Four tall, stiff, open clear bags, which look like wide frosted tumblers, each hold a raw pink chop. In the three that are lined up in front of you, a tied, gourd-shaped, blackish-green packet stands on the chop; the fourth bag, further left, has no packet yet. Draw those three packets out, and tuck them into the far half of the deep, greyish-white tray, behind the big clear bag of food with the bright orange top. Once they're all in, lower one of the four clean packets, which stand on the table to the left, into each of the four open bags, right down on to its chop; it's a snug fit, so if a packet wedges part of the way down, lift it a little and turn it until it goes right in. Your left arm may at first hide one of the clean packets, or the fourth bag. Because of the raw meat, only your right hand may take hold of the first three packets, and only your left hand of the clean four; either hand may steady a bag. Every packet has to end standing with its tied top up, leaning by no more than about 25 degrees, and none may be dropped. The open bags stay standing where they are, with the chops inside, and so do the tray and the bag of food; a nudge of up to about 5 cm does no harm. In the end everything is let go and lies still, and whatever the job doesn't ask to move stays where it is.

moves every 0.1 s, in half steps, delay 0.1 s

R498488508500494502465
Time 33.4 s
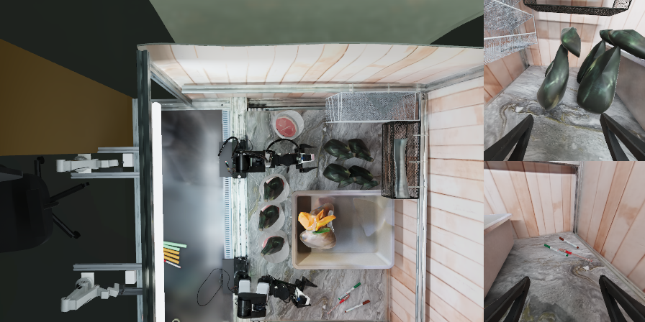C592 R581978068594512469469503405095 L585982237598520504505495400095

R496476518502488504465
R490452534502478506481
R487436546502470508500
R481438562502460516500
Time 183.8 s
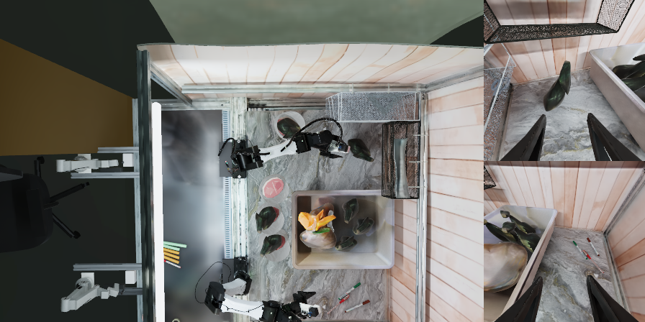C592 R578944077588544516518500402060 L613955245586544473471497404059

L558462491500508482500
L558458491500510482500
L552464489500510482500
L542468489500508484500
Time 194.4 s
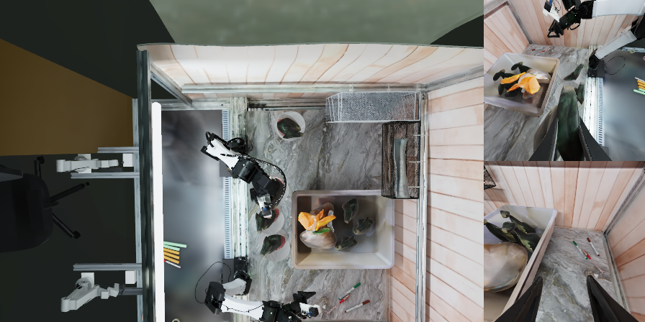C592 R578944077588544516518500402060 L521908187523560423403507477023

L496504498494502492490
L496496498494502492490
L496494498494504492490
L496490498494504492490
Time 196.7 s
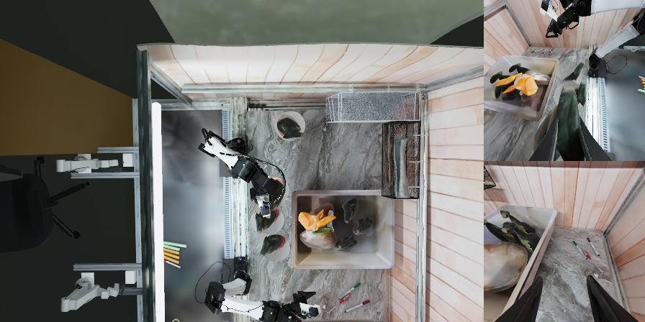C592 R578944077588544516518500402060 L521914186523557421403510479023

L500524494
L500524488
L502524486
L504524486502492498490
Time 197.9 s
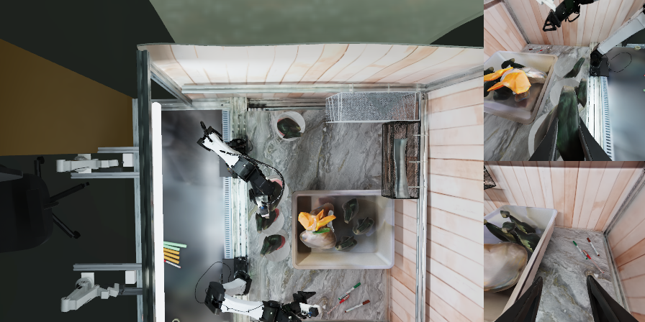C592 R578944077588544516518500402060 L520926185524555420403508477023

L494538528480512500490
L490550526480518502490
L484558522480522502490
L480564518480526504490
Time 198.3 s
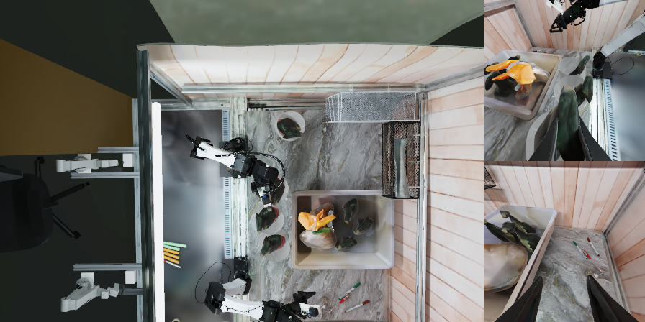C592 R578944077588544516518500402060 L523932191526547416404506474023

L474568518478528506490
L468568510482526506490
L468566502486524508490
L464548495490520508490
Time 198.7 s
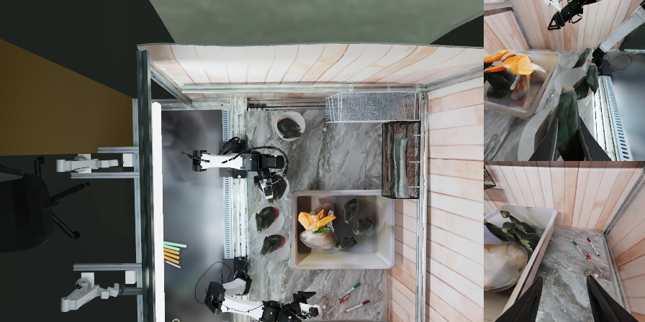C592 R578944077588544516518500402060 L525943196521542412402506479023

L466534490490516508490
L470528490488512510490
L472530490488508512490
L474522492488506512490
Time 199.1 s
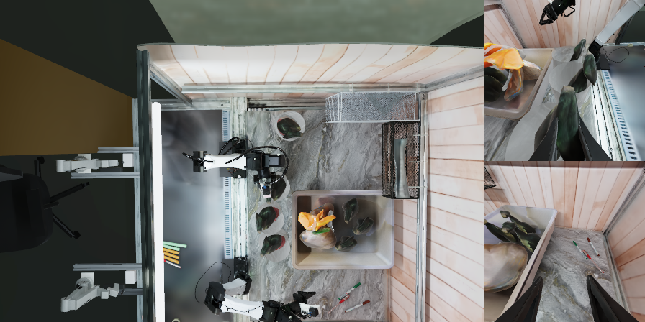C592 R578944077588544516518500402060 L524950196517542411401508485023

L474514492488504512490
L476512492488504514490
L476514492488504514490
L476518492488504516490
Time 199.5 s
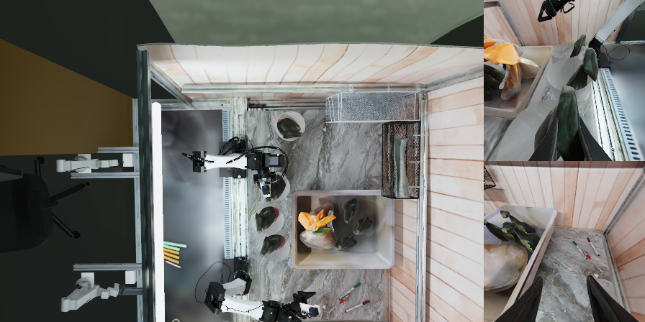C592 R578944077588544516518500402060 L524953196517542411401509485023

L478516492490504516490
L478510492490504516490
L478502492490504514490
L476502492490504514490
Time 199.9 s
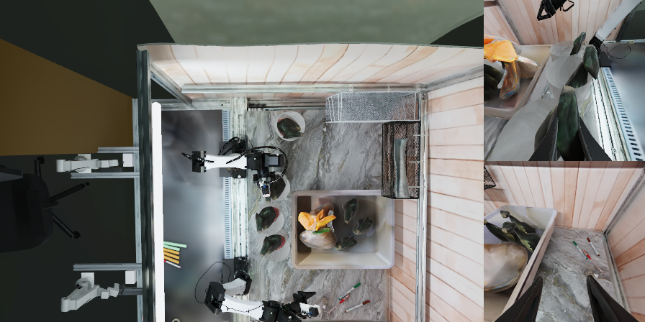C592 R578944077588544516518500402060 L523955196517542411401509485023

L476502492490504514490
L476502492490504514490
L478500492490504514490
L482498494490504514490
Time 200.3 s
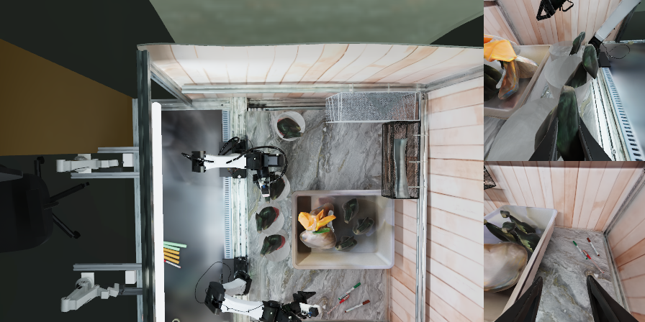C592 R578944077588544516518500402060 L523956195516541410401508486023

L484496494492504512490
L488496496494502508490
L494498498498502506490
hold
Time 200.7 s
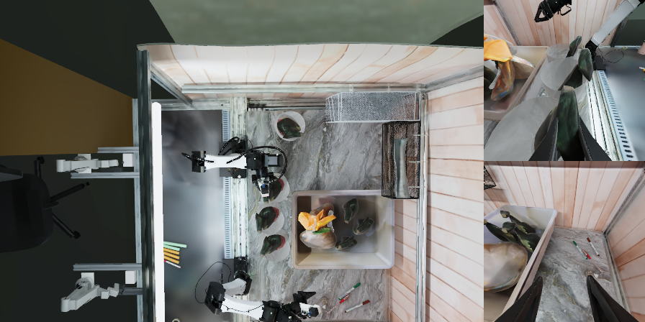C592 R578944077588544516518500402060 L521955195513539409401503487023

hold
hold
hold
L502498500500500498538
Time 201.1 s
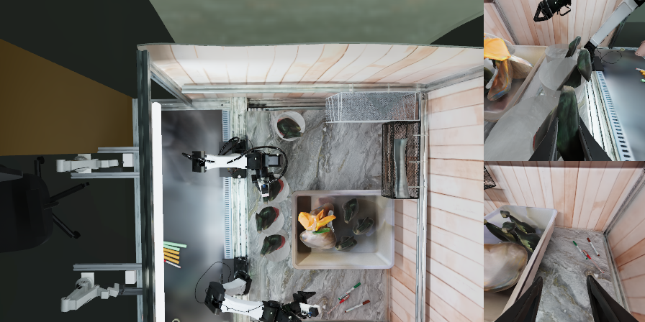C592 R578944077588544516518500402060 L520955195512539409401501487023

L502498500500500498538
L502500500500498498530
L506508504506496498500
L506512506508496500500
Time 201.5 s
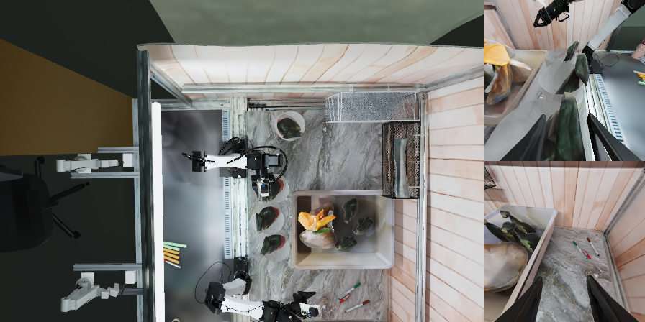C592 R578944077588544516518500402060 L520954194511535407401502489059

L504512506508496502500
L504514506508496502500
L502512504508496502500
L502512504508498502500
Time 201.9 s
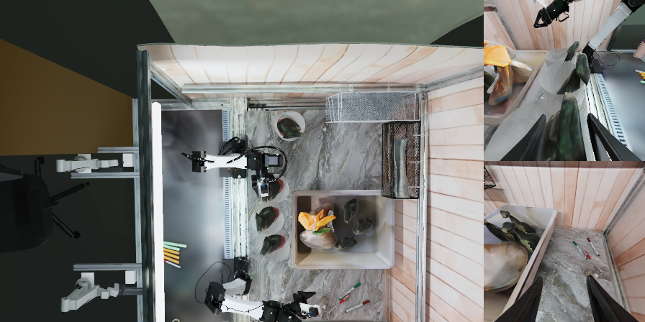C592 R578944077588544516518500402060 L520954194512536407401503488059

L502508504
L502506502
hold
hold
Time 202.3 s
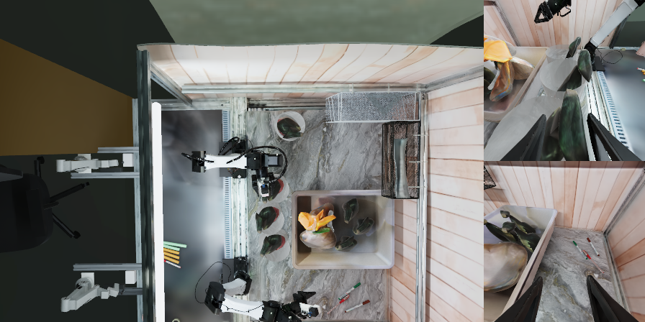C592 R578944077588544516518500402060 L521955195513538409401503487059

hold
hold
L500474500
L500450500
L500408500
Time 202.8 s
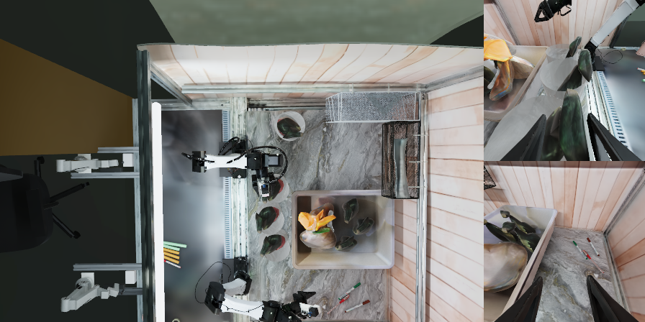C592 R578944077588544516518500402060 L521954195513539409401502487059

L496382500
L492414500
L486460498498500506500
L484500498498500510500
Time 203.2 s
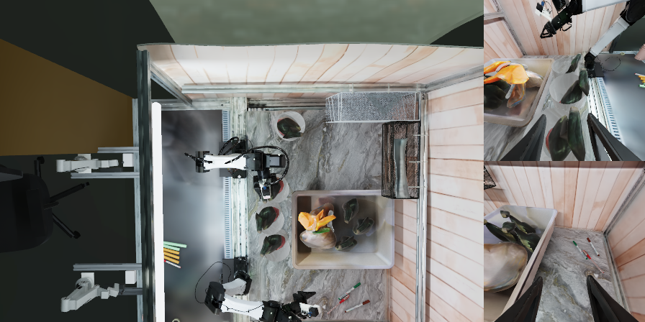C592 R578944077588544516518500402060 L522937195514538409401506487059

L488506498498500508500
L492506500
L492506500
L494504500
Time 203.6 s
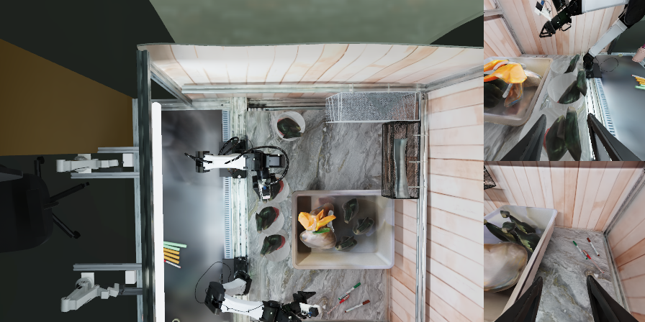C592 R578944077588544516518500402060 L521937195514539409401504487059

L494504498
hold
hold
hold
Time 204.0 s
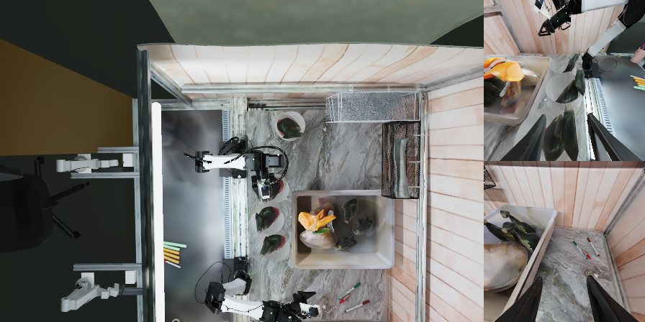C592 R578944077588544516518500402060 L520938195513539409401502487059

L502496500
L502498500
hold
hold
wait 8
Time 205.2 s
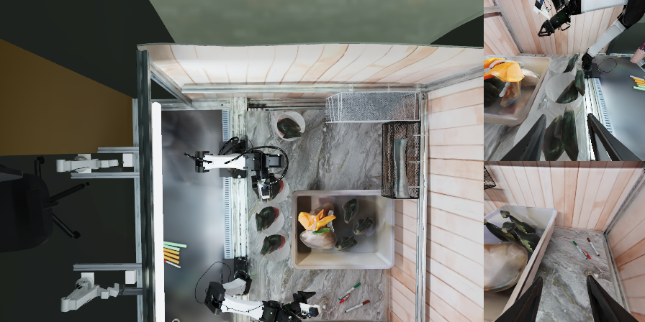C592 R578944077588544516518500402060 L520938195513538409401502487059

hold
hold
hold
hold
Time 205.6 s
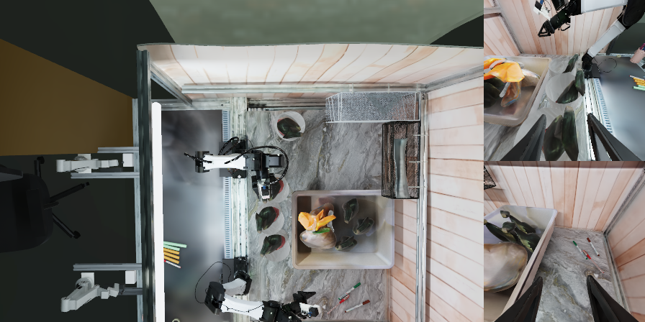C592 R578944077588544516518500402060 L520938195513538408401502487059

hold
hold
hold
hold
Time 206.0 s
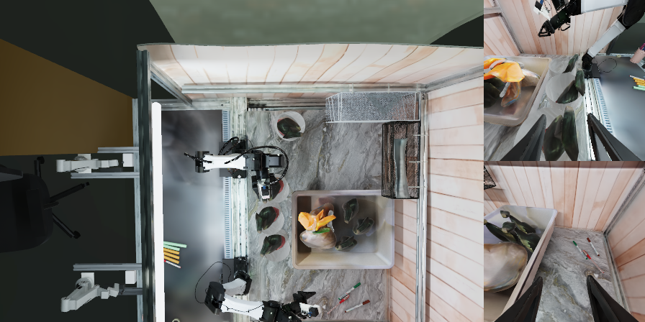C592 R578944077588544516518500402060 L520938195513538409401502487059

done
